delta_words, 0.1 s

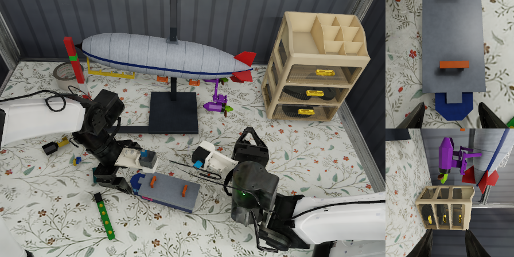R 149 516 394, 14 7 99, 5 -100 7, 38. L -117 655 362, 47 87 -14, -29 0 -96, 66. Camera 696, 4 78 63, 100 -5 0

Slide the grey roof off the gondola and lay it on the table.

R right 0 close 1 L right 1 down 1 near 3 ccw 1 tipright 1 open 1
